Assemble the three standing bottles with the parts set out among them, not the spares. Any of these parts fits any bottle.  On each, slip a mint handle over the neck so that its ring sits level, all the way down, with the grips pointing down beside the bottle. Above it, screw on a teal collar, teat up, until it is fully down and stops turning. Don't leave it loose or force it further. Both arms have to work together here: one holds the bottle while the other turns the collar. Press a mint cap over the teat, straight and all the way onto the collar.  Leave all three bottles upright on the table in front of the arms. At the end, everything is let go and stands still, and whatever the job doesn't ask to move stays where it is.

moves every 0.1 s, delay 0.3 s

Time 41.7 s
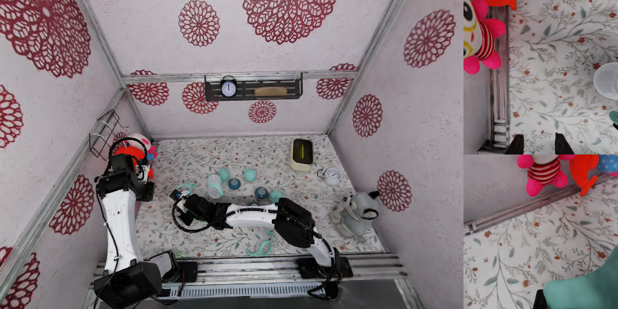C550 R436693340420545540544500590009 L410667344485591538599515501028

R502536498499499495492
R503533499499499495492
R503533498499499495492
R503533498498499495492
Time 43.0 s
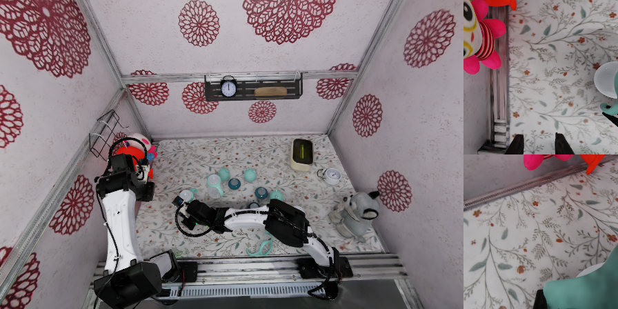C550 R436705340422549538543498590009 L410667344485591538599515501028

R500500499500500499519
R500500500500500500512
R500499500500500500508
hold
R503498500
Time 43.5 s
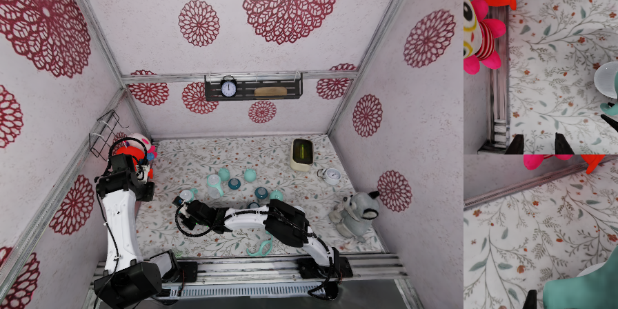C550 R436705340422549538543498590029 L410667344485591538599515501028

R506496499
R512492497
R517483496
R523471493501500503500
R526455490502500506500
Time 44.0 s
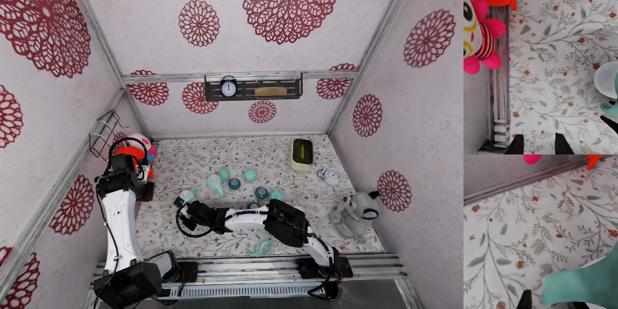C550 R438709339423552538543498590030 L410667344485591538599515501028

R530447488503500508500
R533447485502501508500
R539453492500503506500
R543457499498506504500
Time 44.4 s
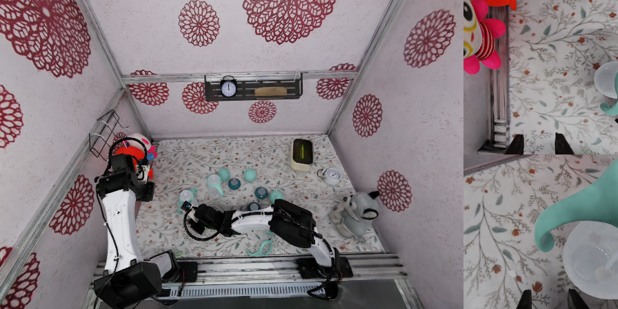C550 R449709336426556537543497590030 L410667344485591538599515501028

R554457509495510502500 L510503498499506502500
R566459517492514499500 L521506497497512503500
R577461524491517496500 L544512492493526506500
R581465524490518495500 L561515488490536509500
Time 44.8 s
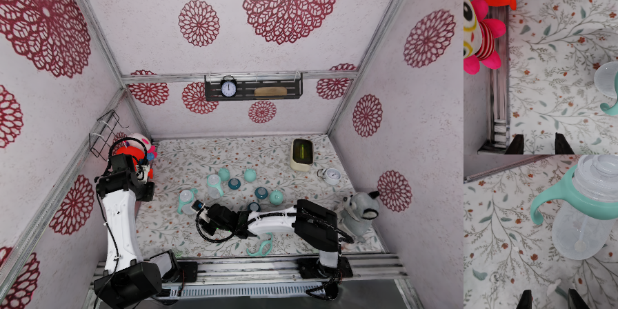C550 R462699333426555538545499589030 L411667344485591538599516501028

R584472521489519493500 L572519483488544510500
R586479519488519491500 L572521480488545511500
R588482518488519491500 L569522480488544511506
R589483517488519491500 L568523481488544511506
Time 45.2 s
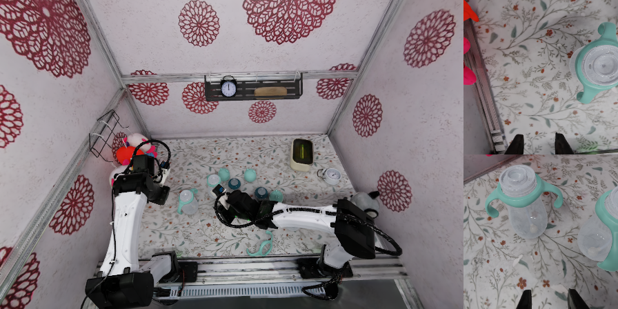C550 R488686344436560548563505577030 L435673343495594533587520456028

R590484515488520491500 L568524483489543511505
R588483513488519491500 L569525483490543511500
R586479512489519492500 L570523485492543510500
R584472512491519493500 L573520488494543508500
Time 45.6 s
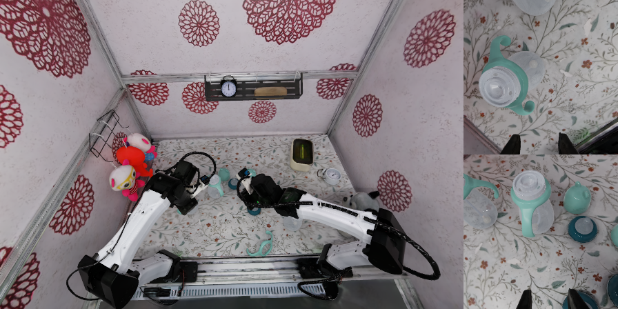C550 R516680354453570554579506561030 L461681337499598521550519415035

R583469510493519493500 L576516491496542505500
R582469509494518493500 L579515490496543503500
R581471507494517493500 L579516488496543502500
R580472507494517493500 L579518486495543502500
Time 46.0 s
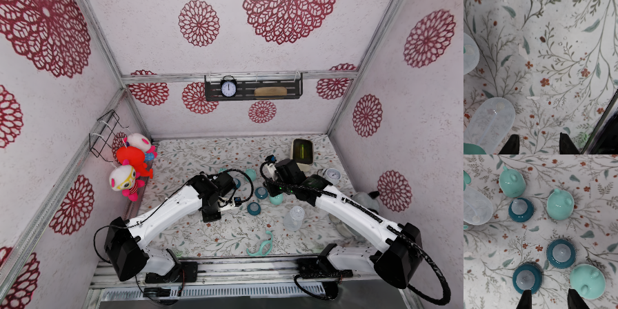C550 R540675362470576557591505541030 L482690331496599513509513401035

R563476502495512494500 L580519485494544502500
R546483499495508495500 L580520484494544502500
R523491493496502497500 L578520483495545502500
R509494492497500498500 L575521480495545501500
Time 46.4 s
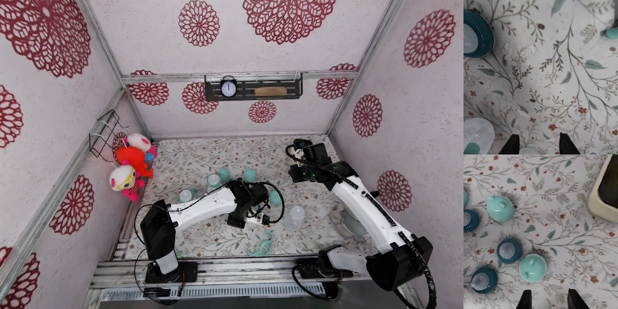C550 R566667369488580559598501518030 L509697327496599510464508407035

R502493492 L557516483495537501500
R501491494 L540512486496529502500
R501490495 L516505491496518503500
R502489495 L504501495497510503500
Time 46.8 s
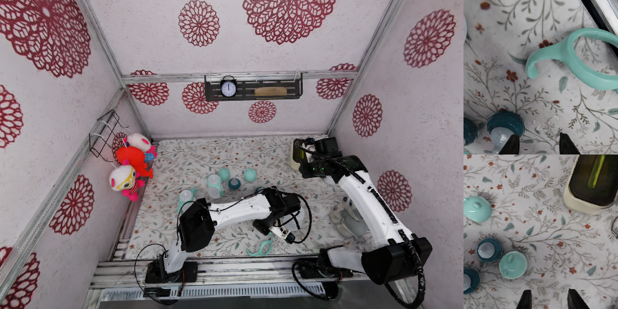C550 R571667369492583556599499515030 L536705322500600509427506432035

R501491496 L496500496497505503500
R501494496 L496500496497503503500
R501495497 L497500497497501502500
R501495498 L497500497497501502500
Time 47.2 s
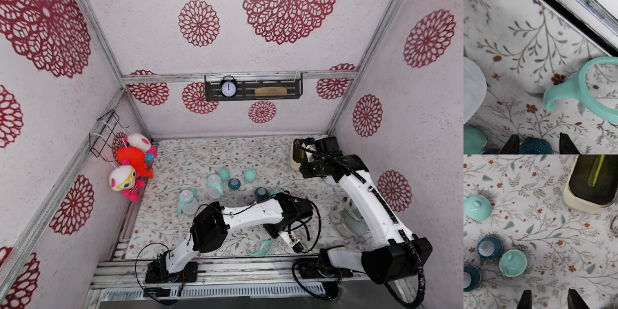C550 R571666368492583555599499516030 L541706320500600508418505444035

R500496499 L498501497497500502500
R500498500 L499502498
L499502499
L499502500
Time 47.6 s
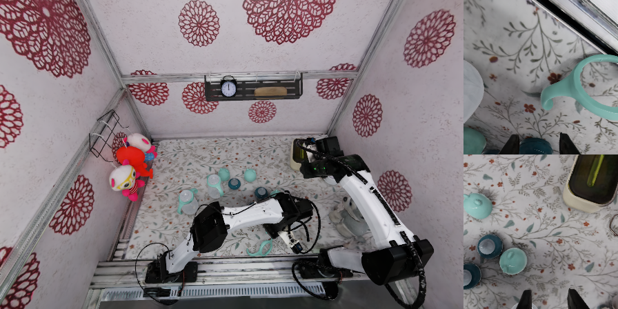C550 R572665367492583556599499516030 L540706319499600507417503445035

hold
hold
hold
hold
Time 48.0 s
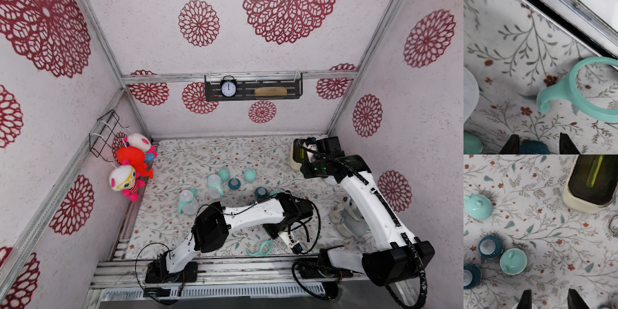C550 R572664367492582556599499516030 L540706319498600505417501445035

L504507505501499498500
L507514508502499496500
L507527510501498496500
L504538511501498497500
L501540508501498499500
L500538505500499500500
L499528503
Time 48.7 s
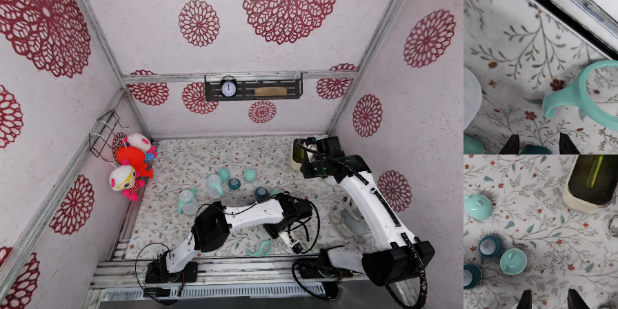C550 R572664367492582556599499516030 L541711321500600506418503444035

L498520502500500500500
L498512501
L498508501
L497507501500500501490
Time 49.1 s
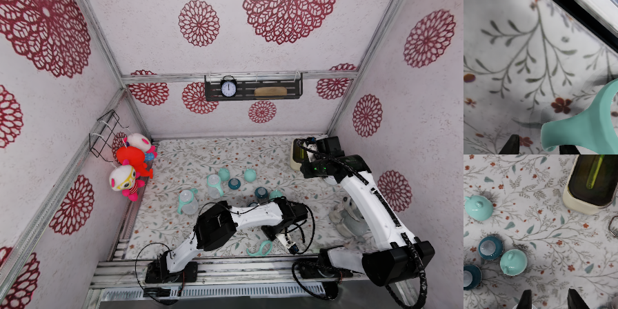C550 R572664368492582557599499516030 L540721321498600505418502443035

L496506501500500501490
L497506501500500501484
L497506501500500501489
L497505501500500501488
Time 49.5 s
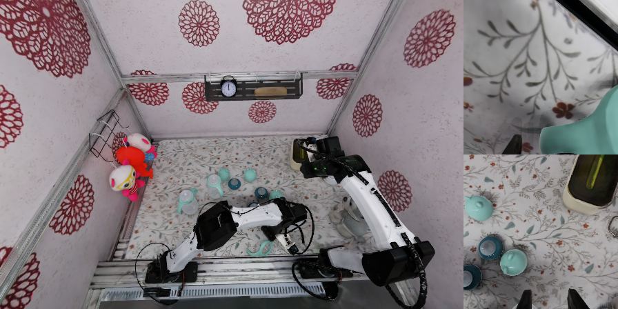C550 R572664368492582557599499516030 L540721321499600505418502443023

L497504500500500501493
L499502500500500500488
L499502500500500500489
L499497500500500500490
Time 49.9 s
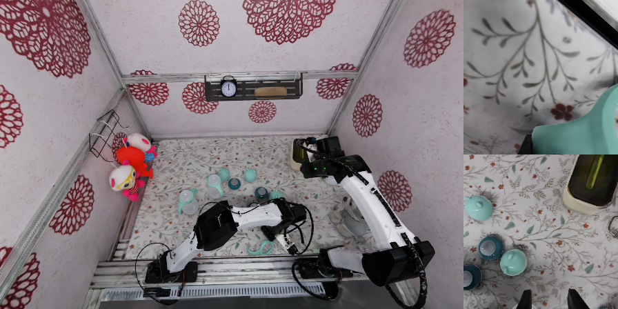C550 R572664368492582557599499516030 L540722321499600505418502443012

L498492500500500500490
L499475500501498499490
L498459499502496498490
L499449497507484490491
L503440496513472480491
L506436496517459470491
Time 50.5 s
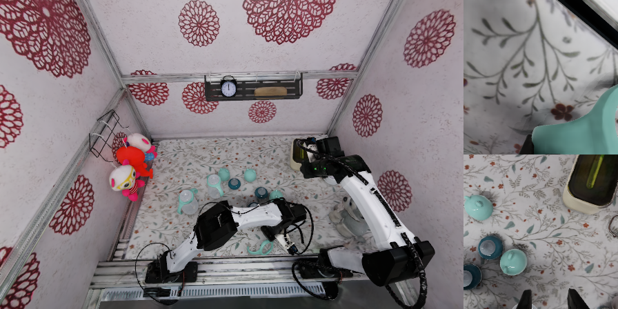C550 R572664368492582556599499516030 L539722321497600505418500443010

L514437498518450462491
L521444501516445456491
L523449506513442453491
L523450511510441449491
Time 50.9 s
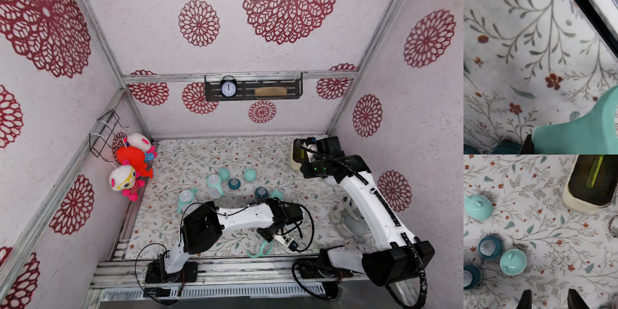C550 R572664368492582556599499516030 L535709320510598518441520422010

L524446513508441445491
L525446514506442442491
L526445516505442440491
L531453519505443438491
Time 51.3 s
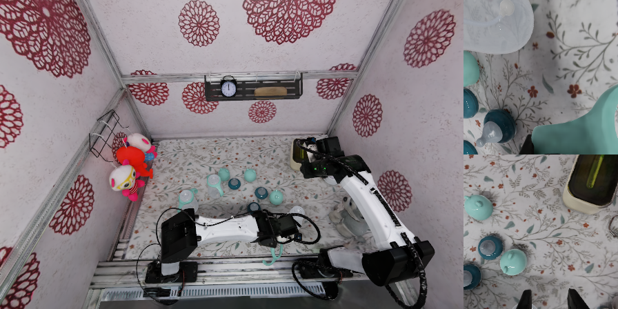C550 R572664368492582556599499516030 L537701321530586542506542410010

L534460520506444438491
L533472515505454448491
L529485509504465459491
L522482506504477471491
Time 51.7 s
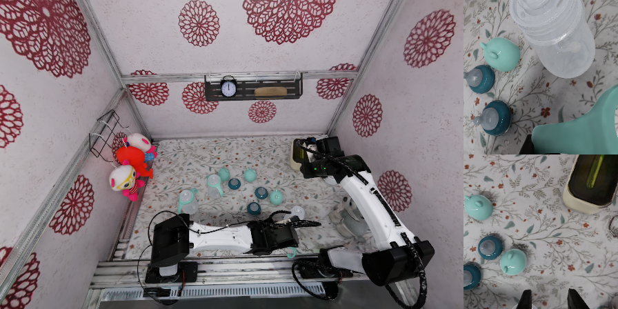C550 R572664368492582556599499516030 L542694324539568562561532427010

L518471504504486477491
L515465503504491481491
L513467501504494485491
L511470500504496487491
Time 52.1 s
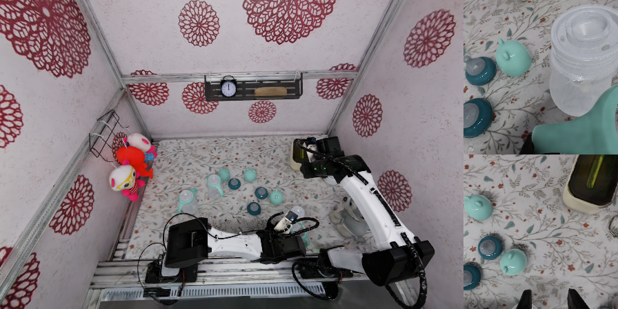C550 R572664368492582556599499516030 L546699326535559573583517446010

L511471500504496489491
L509474500504497491491
L506481500503498493491
L501489500502499497491
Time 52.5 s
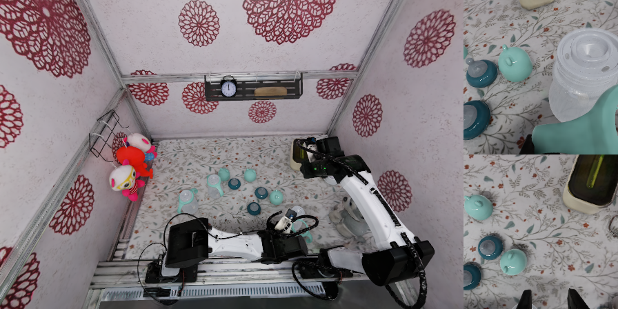C550 R572664368492582556599499516030 L547696327537555575586512450010

L499494500
L498496500
L499497499
L499498499
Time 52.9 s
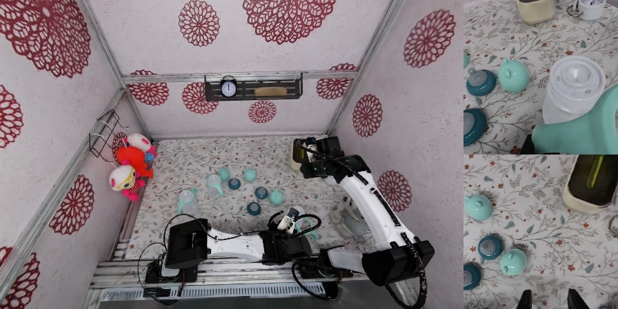C550 R572664368492582556599499516030 L549692327538550578587509452010

hold
L499502499
L499503500
L499503500
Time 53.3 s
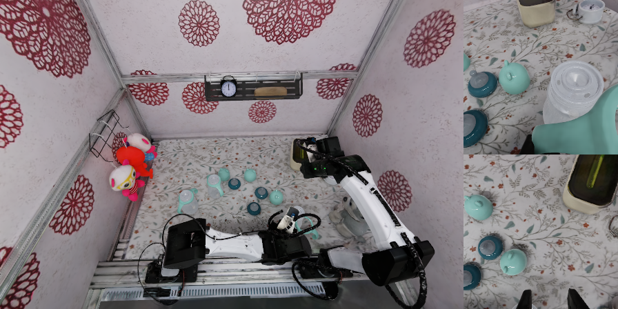C550 R572664368492582556599499516030 L549691327538550578587507452010

L499502500
L499502500
L499502500
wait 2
L500503504499500499491
L500504509498499498491
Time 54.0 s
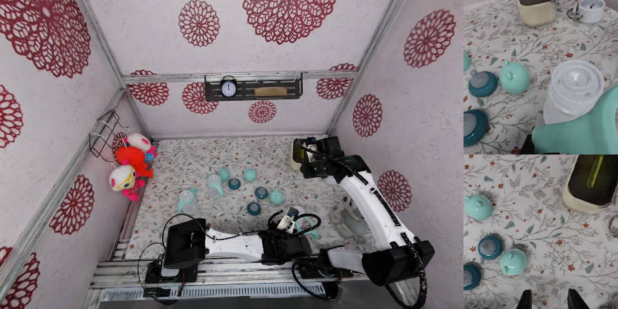C550 R572664368492582556599499516030 L549691327538550578587508452010

L501507520497497497491
L502510530496496495491
L502513537496495495491
L503516536497496495491
L506518526498499497491
L508520519498501498491
L507524512
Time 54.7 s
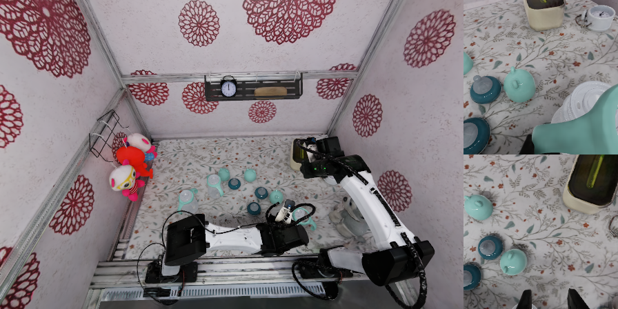C550 R572664368492582556599499516030 L548690336537550579590501457010

L505527509
L503533506
L502537505
L501540503
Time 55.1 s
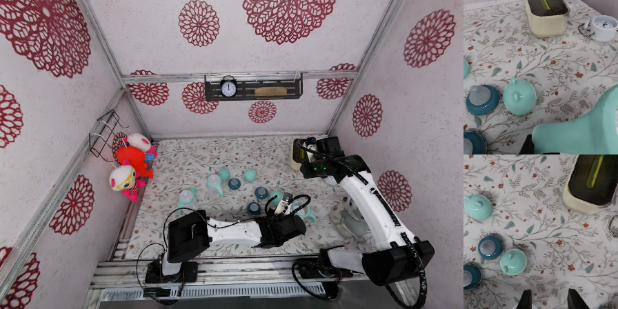C550 R572664368492582556599499516030 L550691341539549578590498457010

L501539502
L500535502499499502491
L500531501499499503491
L500524501
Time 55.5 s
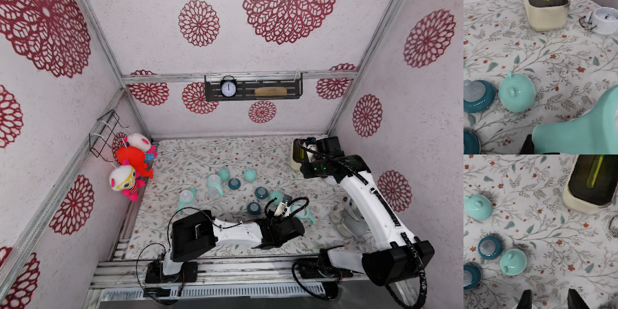C550 R572664368492582556599499516030 L550698341538550578590499456010

L499520501
L499517501
L499517501
L499517501
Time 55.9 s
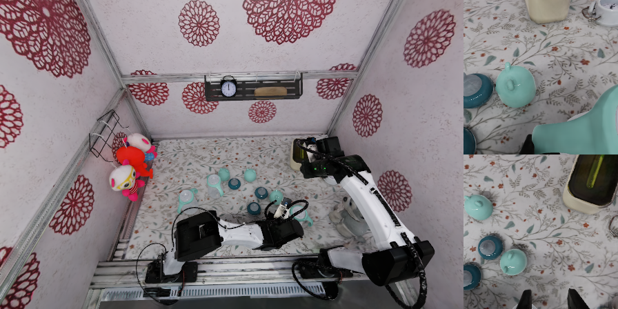C550 R572664368492582556599499516030 L550701341538550578590500456010

L499517501
L499516501
L498511501
L499505500
L498505500
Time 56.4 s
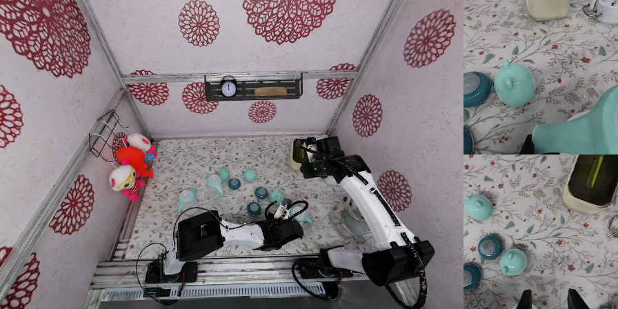C550 R572664368492582556599499516030 L550704341537551578590500457010

L498504500
L498504500
L498504499
L498504500
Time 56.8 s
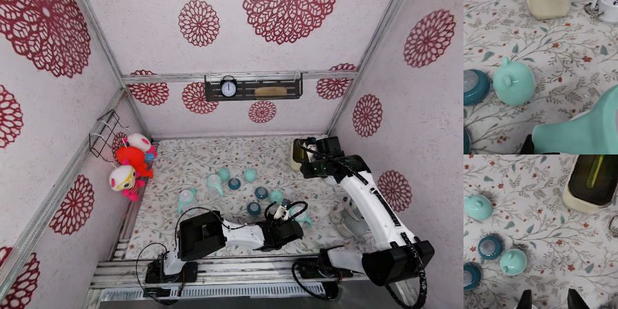C550 R572664368492582556599499516030 L550704341537550578591499458011

L498504500
L498503500
L498503499
L498503499
L498503499
L498503499
L498503499
L499503499
L499503499
L499503500
L499503500
L499502500499501501514
L499501500499501501506
L500500500500501501518
L505490502501500497511
L509483503502500493508
L510480503502499492500
L510478501502499491500
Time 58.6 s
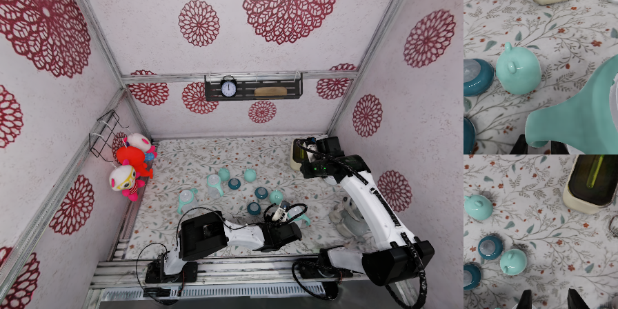C550 R572664368492582556599499516030 L547709340534555577590506456029

L510476498502499491500
L509473491502499491500
L507469485502499491500
L501464476502499491500
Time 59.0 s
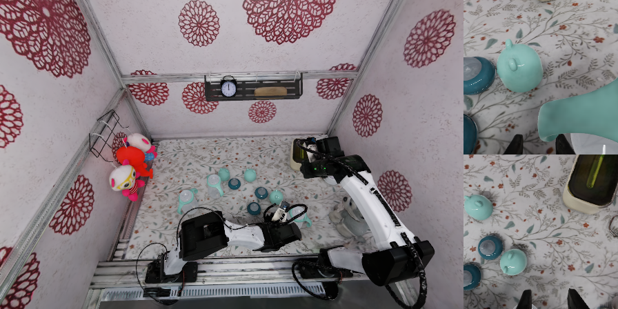C550 R572664368492582556599499516030 L547710340533555576590507456029

L497459470503498490500
L490455467503497489500
L485456468502496489500
L479462482495491487500
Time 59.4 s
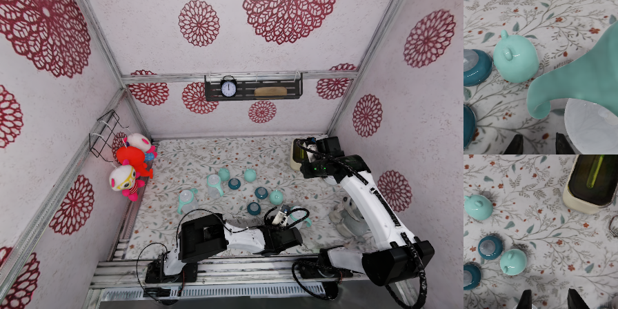C550 R572664368492582556599499516030 L546709333534557575589508454029

L475466494488487485500
L468470510476478481517
L462475520466471478517
L461482530458462479527
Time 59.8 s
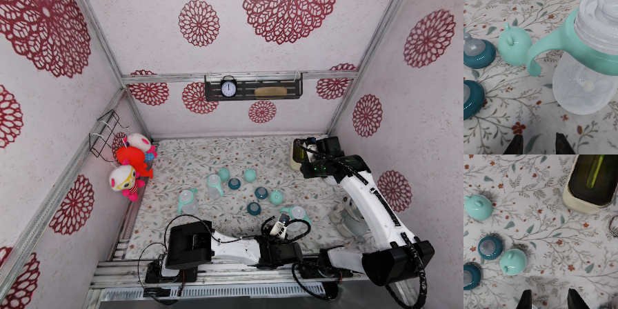C550 R572664368492582556599499516030 L541703323534558574590502456029

L467486532454456480518
L479494532453453484525
L483506530451451490516
L485521527450453498512
